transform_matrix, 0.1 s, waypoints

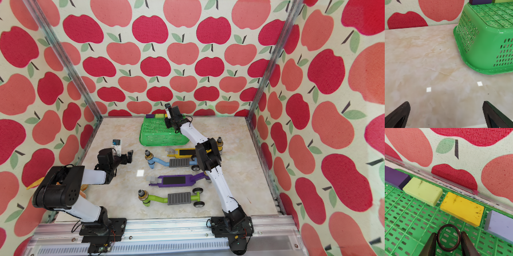R 600 37 110, 71 40 -58, 49 -87 0, 27. L 383 292 63, 89 -8 -45, -10 -100 -2, 89. Camera -142 -90 879, 66 -3 -75, -2 -100 2
right matrix: 0.505 0.489 0.711 0.600 0.279 -0.872 0.402 0.037 0.817 -0.005 -0.577 0.110; gripper: 0.027
left matrix: 0.444 -0.096 0.891 0.383 -0.062 -0.995 -0.076 0.292 0.894 -0.021 -0.448 0.063; gripper: 0.089

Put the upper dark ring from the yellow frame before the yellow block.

right matrix: 0.511 0.484 0.711 0.600 0.281 -0.875 0.394 0.035 0.813 -0.001 -0.583 0.113; gripper: 0.046
left matrix: 0.444 -0.096 0.891 0.383 -0.062 -0.995 -0.077 0.292 0.894 -0.021 -0.448 0.064
